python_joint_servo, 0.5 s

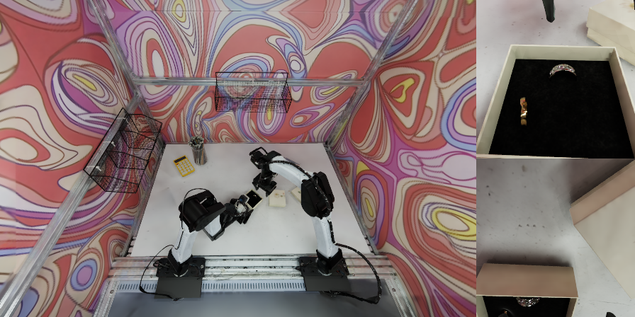R joints 33 126 105 -73 -7 74, 333 -67 71, -13 6 -99, -66 -75 4, 61. L joints -46 119 23 72 0 0, 281 19 12, 64 -64 -41, -71 -71 0, 82. Camera -112 67 907, 63 -1 -78, -1 -100 0
right.servo_j([0.584, 2.208, 1.840, -1.275, -0.117, 1.294])
right.gripper.move(0.061)
left.servo_j([-0.812, 2.069, 0.394, 1.257, -0.008, 0.001])
left.gripper.move(0.082)

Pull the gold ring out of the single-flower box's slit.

right.servo_j([0.669, 2.326, 2.064, -1.363, -0.203, 1.358])
right.gripper.move(0.050)
left.servo_j([-0.812, 2.069, 0.396, 1.254, -0.004, 0.003])
left.gripper.move(0.079)
